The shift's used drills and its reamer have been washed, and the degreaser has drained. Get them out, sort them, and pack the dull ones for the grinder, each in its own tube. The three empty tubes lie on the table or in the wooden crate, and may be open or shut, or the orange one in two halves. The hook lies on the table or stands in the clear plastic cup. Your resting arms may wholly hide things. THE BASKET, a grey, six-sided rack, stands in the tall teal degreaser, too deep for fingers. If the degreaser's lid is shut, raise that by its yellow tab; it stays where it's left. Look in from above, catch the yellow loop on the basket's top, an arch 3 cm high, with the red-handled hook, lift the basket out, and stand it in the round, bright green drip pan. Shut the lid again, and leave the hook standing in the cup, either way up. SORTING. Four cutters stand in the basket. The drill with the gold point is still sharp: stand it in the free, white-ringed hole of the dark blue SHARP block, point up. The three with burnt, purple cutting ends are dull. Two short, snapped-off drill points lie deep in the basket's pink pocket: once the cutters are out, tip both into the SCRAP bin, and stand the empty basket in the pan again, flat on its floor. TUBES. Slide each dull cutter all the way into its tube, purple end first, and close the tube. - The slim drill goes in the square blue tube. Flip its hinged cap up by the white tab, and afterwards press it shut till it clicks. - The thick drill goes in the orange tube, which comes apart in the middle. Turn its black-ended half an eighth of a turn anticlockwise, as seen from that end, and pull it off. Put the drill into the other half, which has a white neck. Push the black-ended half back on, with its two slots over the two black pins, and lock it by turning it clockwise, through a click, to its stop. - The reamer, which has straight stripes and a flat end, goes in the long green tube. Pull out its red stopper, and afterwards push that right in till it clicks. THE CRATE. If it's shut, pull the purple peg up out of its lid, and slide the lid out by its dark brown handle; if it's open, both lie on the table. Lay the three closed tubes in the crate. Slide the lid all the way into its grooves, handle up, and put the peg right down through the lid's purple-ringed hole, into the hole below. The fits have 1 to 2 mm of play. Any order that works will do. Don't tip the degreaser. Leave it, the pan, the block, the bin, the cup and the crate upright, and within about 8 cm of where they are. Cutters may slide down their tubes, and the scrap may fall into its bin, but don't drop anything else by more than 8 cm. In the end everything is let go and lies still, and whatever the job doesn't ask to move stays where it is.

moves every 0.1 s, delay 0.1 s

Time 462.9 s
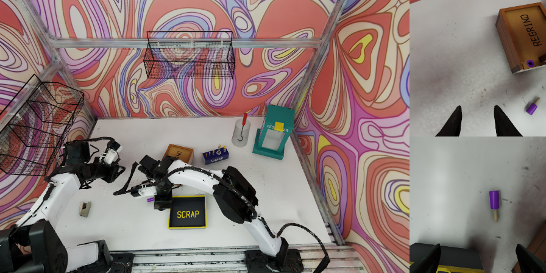C551 R461704334477597501491497600089 L416685362533574558587500450035

R523448519516522507500 L508507493501507499494
R522444521518523508500 L517515486502513498494
R521450518516521508500 L518516485502514497500
R523447518517522509500 L523517482504517496500
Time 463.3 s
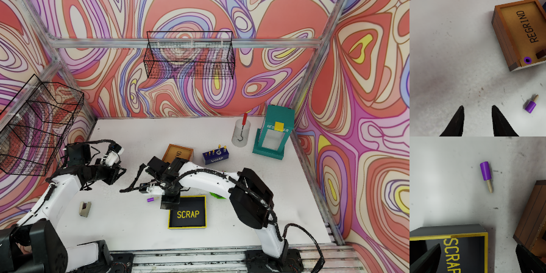C551 R469698335479597512505489599089 L418689358538575554583497445030

R525446518517524510500 L526514484507520496500
R523452517515521509500 L523511486507518496500
R524448517516522510500 L524512485507520496500
R528447517517524510500 L527512484508522495500
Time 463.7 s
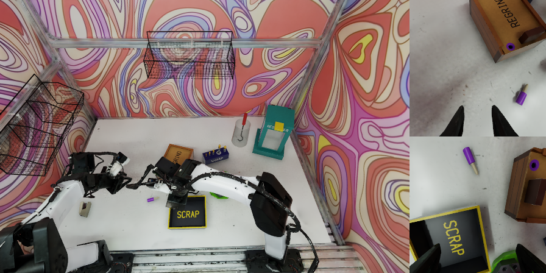C551 R477690335479595524523481595089 L424695353550571550573497431030

R524453516515521509500 L524512485506519495500
R527451517516523511500 L528517482505521495500
R531452517517525512500 L530519480506523494500
R537455517518528513500 L534523476506526493500
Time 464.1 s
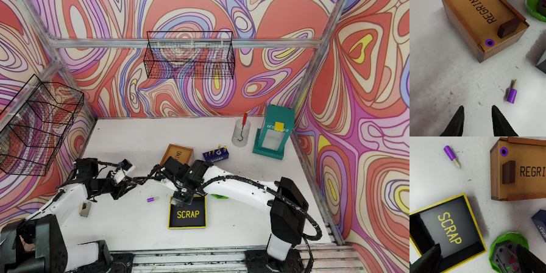C551 R486684335481592535539475588089 L431701348561567541558497419030

R536454519520529515500 L535525473506527493500
R532458523521529517500 L535523474507528493500
R529463525521529518500 L535522474508528492500
R526469527521529520500 L525513481507520493500
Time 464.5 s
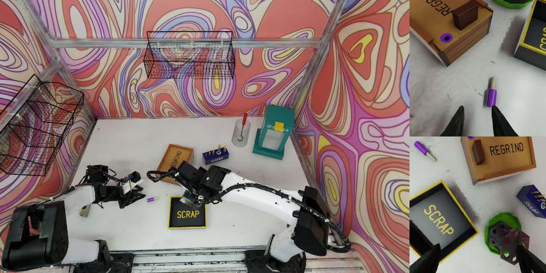C551 R495680336483587547557470577089 L439709342572564528538497408030

R524472529522530521500 L516504488506512495500
R523474531522530522500 L509497494505506496500
R521474533523530523500 L507496495503504496500
R520474534523530523500 L506497494501504497500
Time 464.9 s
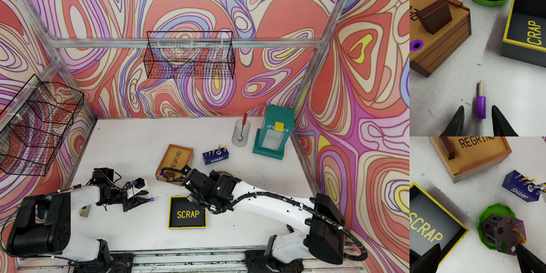C551 R502684338486579559574468560089 L442710340575561525531501405030

R521474535524530524500 L506498493500503497500
R522473536524531524500 L505499494499502497500
R523473535525531525500 L503499494
R523471535525531525500 L501499497
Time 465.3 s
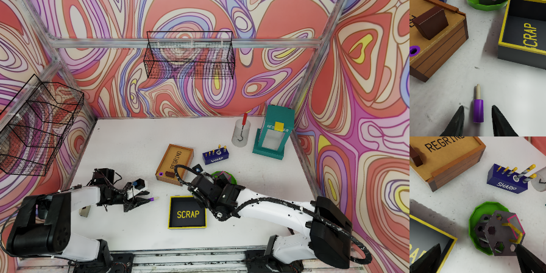C551 R508689343492571570587471539089 L443710339577559524529501404030

R524471534525531525500
R523470533525530524500
R521469531524527523500
R518469528522525521500
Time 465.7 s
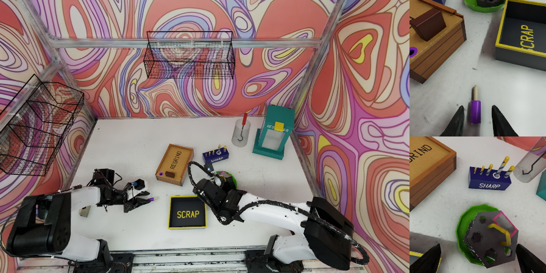C551 R515691348499560580597481515089 L444710339578558523528500404030

R514468523519520517500
R512469521517518515500
R514472519516517513500
R516475519515517512500
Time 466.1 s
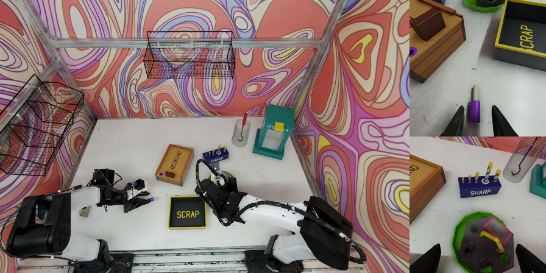C551 R516691351503554584599488504089 L444710339578558523528500404030

R516476518515517512500
R516476518515517512500
R515475517515516511500
R513474516514514510500
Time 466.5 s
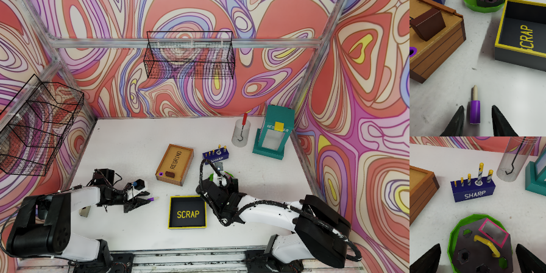C551 R518692352506552585600492498089 L444710339578558523528500404030

R511472514513512509500
R510471513512511508500
R510472512511510507500
R510473512511510506500
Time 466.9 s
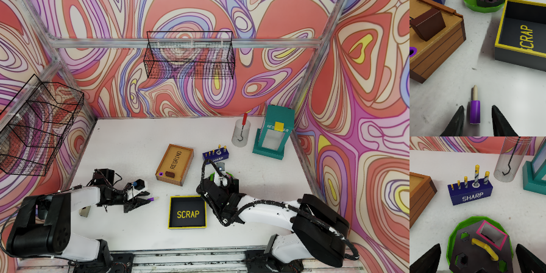C551 R519692353507550586600494495089 L444710339578558523528500404030

R510473512511509506500
R508475510510508506500
R505478507508506505500
R502484505505504503500
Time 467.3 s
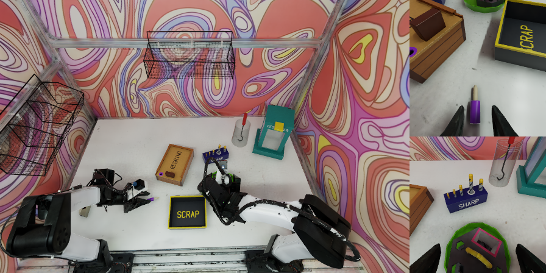C551 R521688355511545589599498489089 L444710339578558523528500404030

R500491503503502502500
R499495502
hold
hold
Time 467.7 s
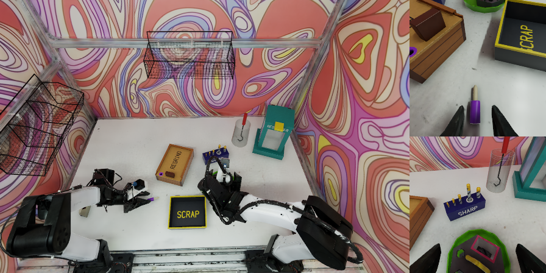C551 R521685356512542590599501486089 L444710339578558523528500404030

hold
R498508500 L499508502
R498515501 L498515503500501501500
R498516500499498499500 L498516503
R500522499498498498500 L499518501
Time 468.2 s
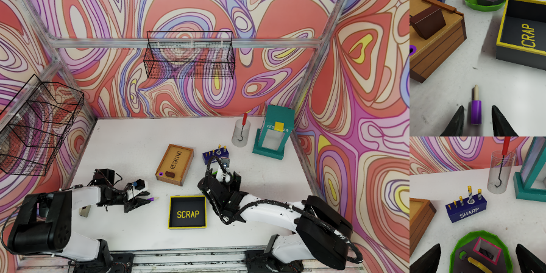C551 R520686357511541591599503486089 L444712339578559522528499404030

R501523498497498497500 L499515502
R500523498497498497500 L499516501
R500521497497498496500 L499514500
R500521497497498497500 L499510500
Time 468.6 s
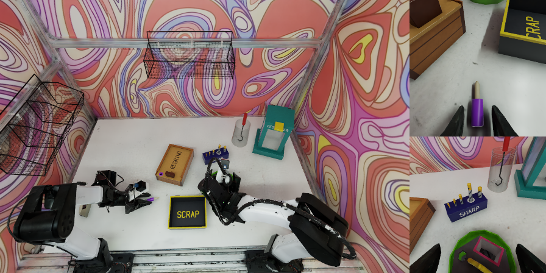C551 R520688357512541591599504486089 L444716339578559522528499404030

R501522497497498497500 L499506501
R501523496497498497500 L499505501
R501522496497498496500 L499505499
R501518496497498496500 L499504499
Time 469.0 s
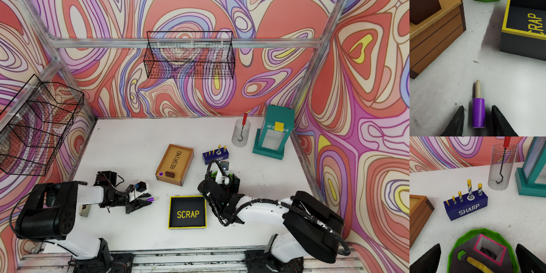C551 R520692357512541591599503486089 L443717340578559522527501404030

R501515496497498497500 L499503499
R502514496497498497500
R502514496497498496500
R502514496496498496500 L500501499500500500470
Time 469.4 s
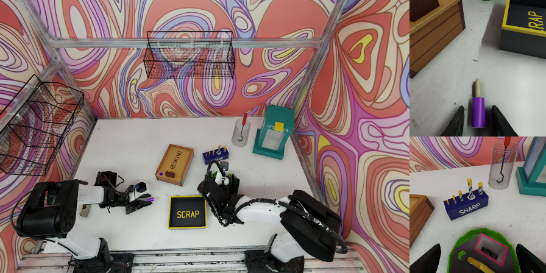C551 R520691357511540591599504486089 L443717340578559522527501404030

R502514495496498496500 L500501499500500500470
R502513496496498496500 L500501499499500500488
R501510497497498497500 L500501499499500500488
R500506498498498498500 L500501499499500500488
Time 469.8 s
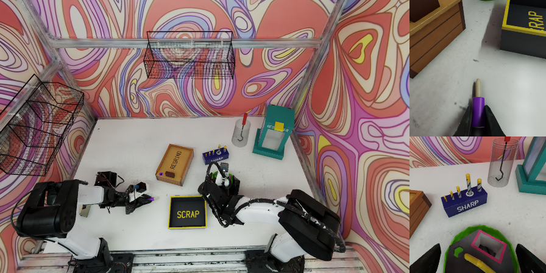C551 R521695356512542590599501487089 L443717340578558523527501404013

R499502499
hold
hold
hold
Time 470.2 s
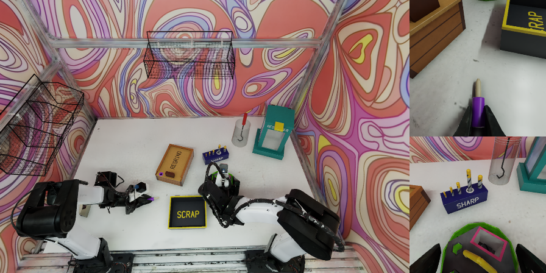C551 R521695356511543590599500488089 L443717340578558523527501404013

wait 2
R500503500 L500486500497498500490
R500507500 L500471500495496500490
R500507500 L500469500496496500490
R500512500 L501470507493491500490
R499513501 L501479507487486499490
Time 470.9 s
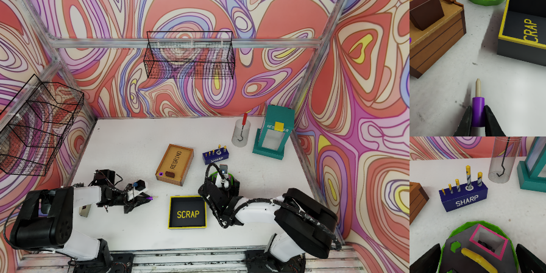C551 R521698356512543589599499488089 L443711339576561523532495405013

R499511501 L502483507482482499490
R499505501 L502481510482480499490
R498498502502500503500 L501479513483479499490
R498497502502500502500 L501479514483478499490
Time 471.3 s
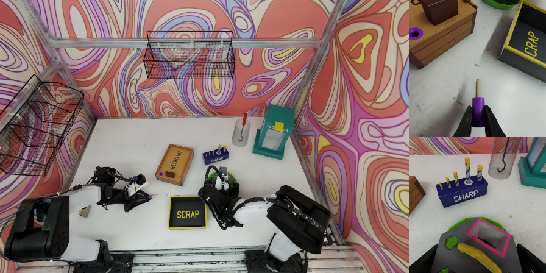C551 R521701356511544589599499488089 L443709339573565522545479413013

R499498501 L501479513482478499490
L501479513482478500490
L501479513482478500490
L501479513483477500490
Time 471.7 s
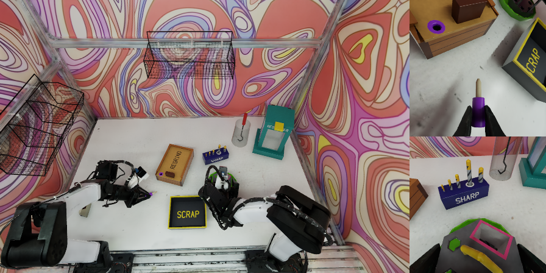C551 R521700356511543590599500488089 L444706341567571521561463430013

L501479512483477499490
L501478512483477499490
R501501500500500500460 L501477512484477499490
R501501500500500500460 L501477512484477500490
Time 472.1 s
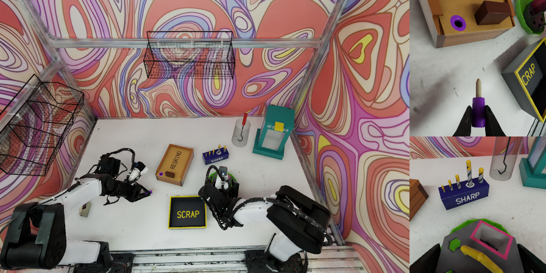C551 R521700356511542590599500488079 L444703342562576519573451453013

R500500500500500500460 L501478511483478500490
R500501500500500500460 L501479511483478500490
R500500500500500500460 L501480511483477500490
L502483509482477500490
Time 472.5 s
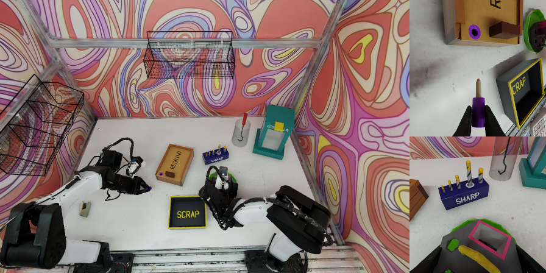C551 R521700356511542590599500488079 L444699344558580517581446477013

L502483508481477500490
L502482509482477500490
L501482509482478500490
L501482508482478500490
